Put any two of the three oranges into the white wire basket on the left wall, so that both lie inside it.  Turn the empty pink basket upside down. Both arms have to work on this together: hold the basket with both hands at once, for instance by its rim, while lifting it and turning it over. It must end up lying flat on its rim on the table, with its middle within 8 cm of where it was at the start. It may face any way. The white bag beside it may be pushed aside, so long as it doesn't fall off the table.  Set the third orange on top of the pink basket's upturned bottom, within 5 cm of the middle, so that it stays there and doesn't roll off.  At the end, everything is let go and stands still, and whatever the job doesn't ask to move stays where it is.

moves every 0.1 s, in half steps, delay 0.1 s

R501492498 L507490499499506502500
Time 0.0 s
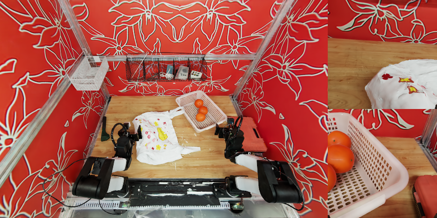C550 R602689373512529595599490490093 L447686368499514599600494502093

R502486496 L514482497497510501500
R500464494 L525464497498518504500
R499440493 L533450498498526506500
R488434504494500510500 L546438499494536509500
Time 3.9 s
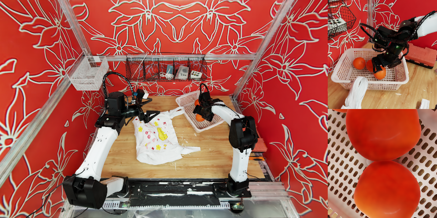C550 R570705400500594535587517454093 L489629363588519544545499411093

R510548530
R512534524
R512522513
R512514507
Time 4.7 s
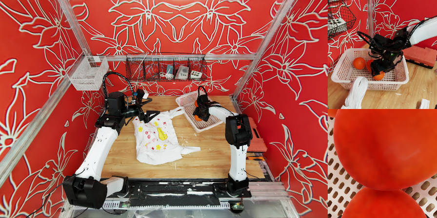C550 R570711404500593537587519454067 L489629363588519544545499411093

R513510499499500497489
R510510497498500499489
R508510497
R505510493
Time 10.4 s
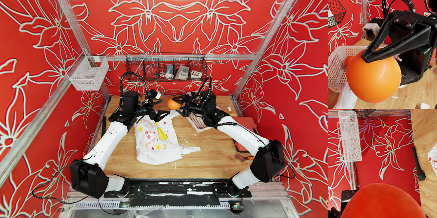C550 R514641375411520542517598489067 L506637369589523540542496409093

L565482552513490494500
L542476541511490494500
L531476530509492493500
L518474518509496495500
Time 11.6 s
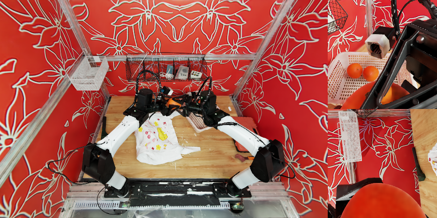C550 R514641375412520542517598489067 L516637377587522544545498411068

L502482501506500496490
L502482501506500496490
L502482501506500496490
R499504497 L502484501
R499504497 L501486498
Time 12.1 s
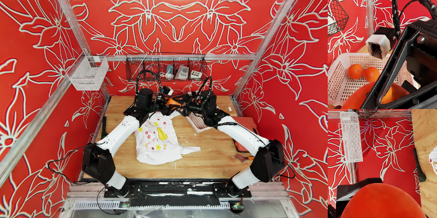C550 R514641376412520543517598490067 L516637377587521545546499411068

R497504497 L501486498
R497506497 L501488498
R497506497 L501490498
R498508495 L501490498
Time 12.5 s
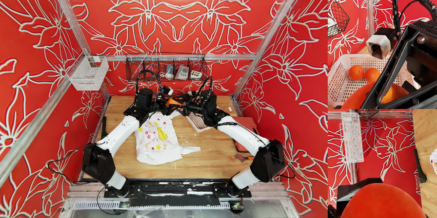C550 R514640376412519543517598491067 L516636377587521545546500411068

R498508495 L501492498
R498510495 L501494498
R498510495 L501494498
R498510495496498498527 L501494498
R498510495496498498527 L501494498
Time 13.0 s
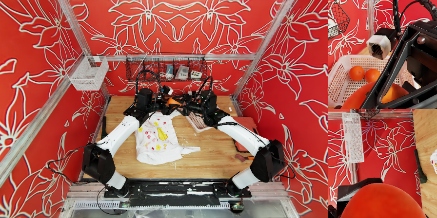C550 R514640376412519543517598491075 L516635377587520545546500411068

R498510495496498498518
R498508495 L500514496496502505490
R498508495 L498516495498502506490
R498508495 L500514496498502506490
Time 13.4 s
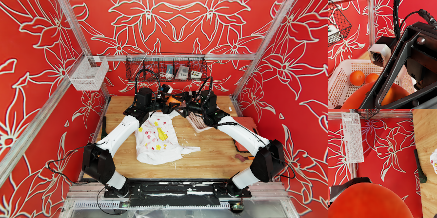C550 R514640376412519543517598491092 L517633378587517546547500412068

R498508495 L500514496496502505490
R499508497 L498514495496502505490
R512504492 L487508490
R525498486 L474502485
R560490475 L444490473
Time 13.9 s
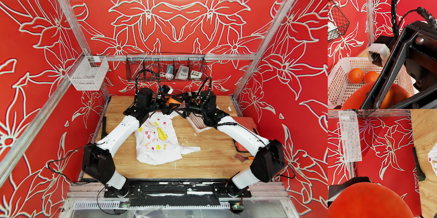C550 R514642374411521541518598489092 L517635376588520543545499410068

R590480465503504499500 L416476462502496501490
R626510497501522481500 L370454475502472501490
R649548537499540465500 L338434495504450502490
R637584573501546444500 L338440506494436504490
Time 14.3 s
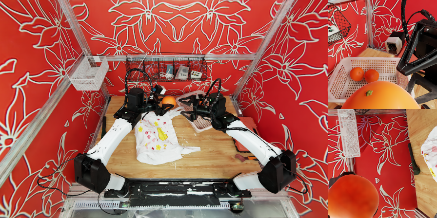C550 R529643371414527544523596486093 L501623371585514551551504414068

R626604590503548430500 L345464521483426506490
R622610603501546416500 L340476539474416505490
R628606616503544408500 L331482544471410501490
R634596621503536402500 L326480542471408497490
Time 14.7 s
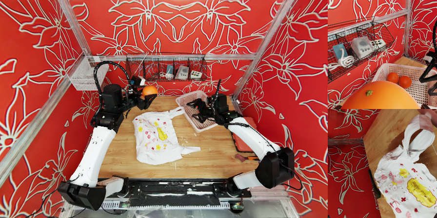C550 R544664382439558554552581472093 L479607372563511577577507436068

R640590617500530399500 L323476538474406496490
R637582609496522399500 L316480538474408494490
R634578600492516402500 L312490543474410494490
R623562586490510412500 L306516553469414492490
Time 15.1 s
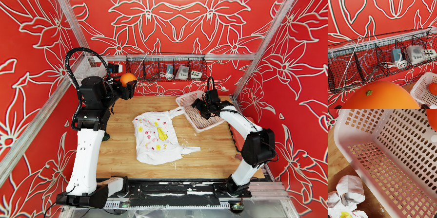C550 R559681397477582552581546463093 L454590374527507596596506473068

R614550574488506422500 L304536557465418490490
R599528559491506436500 L303550554466424488490
R586514550495506448500 L306552549466430488490
R566498533502506464500 L326552540468440487490
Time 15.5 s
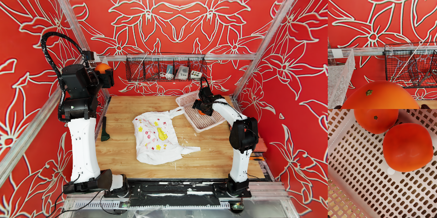C550 R570692405503590543591515462093 L425586381490513599600503509068

R552486527505506476500 L346550535472448489490
R542478524508508486500 L386556525474460489490
R536476528511508489500 L411558518477468488490
R534478529512510492500 L441558513479476489490
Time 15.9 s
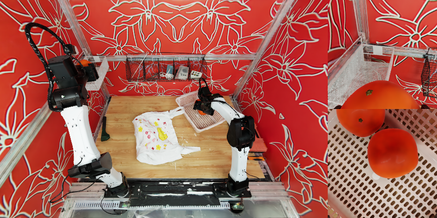C550 R572692405508591540593508463093 L408585385473517595596503527068

R532480528512510492500 L456556508480482490490
R526482526511508494500 L467554508482486491490
R516486519510506497500 L468554509482488491490
R506492513507502499500 L468552511482488491490
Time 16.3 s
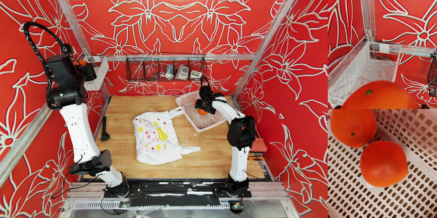C550 R576690407513589543591506460093 L406586384470518594595502530068

R499496508 L468552511484488491490
R497498503 L472548510486488492490
L483536506490492494490
L492522503493496497490
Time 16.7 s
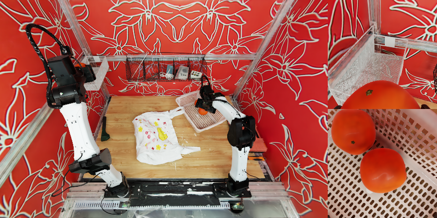C550 R576690409514588545591506460093 L403591385467525591594501534068

L497512503
L499506502
hold
hold
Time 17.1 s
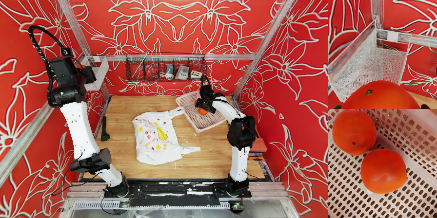C550 R576689409513588545591507460093 L402592386466527590594501535068

hold
hold
hold
hold
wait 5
